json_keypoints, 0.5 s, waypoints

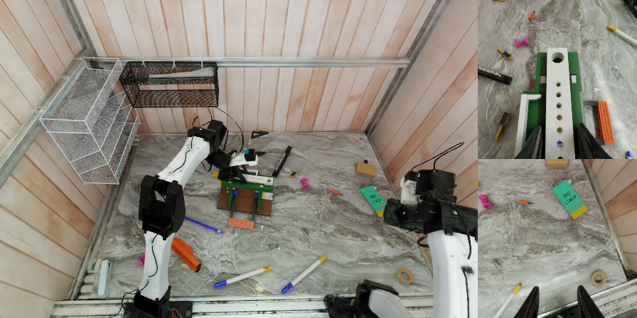R 196 -374 233, 45 -16 -88, -34 -94 0, 38. L 391 36 154, -13 -71 -70, -98 18 1, 36. Camera -123 71 887, 63 -2 -78, -2 -100 0
{"right": {"points": [142.1, -354.4, 338.1, 206.0, -346.0, 232.7, 186.3, -401.0, 232.6]}, "left": {"points": [407.3, 121.0, 237.4, 363.5, 41.4, 154.1, 419.0, 31.4, 153.6]}}

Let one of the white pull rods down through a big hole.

{"right": {"points": [144.5, -354.6, 336.7, 207.5, -345.5, 230.9, 187.9, -400.7, 230.6]}, "left": {"points": [405.3, 146.4, 266.9, 359.8, 68.1, 183.4, 414.7, 58.5, 181.2]}}
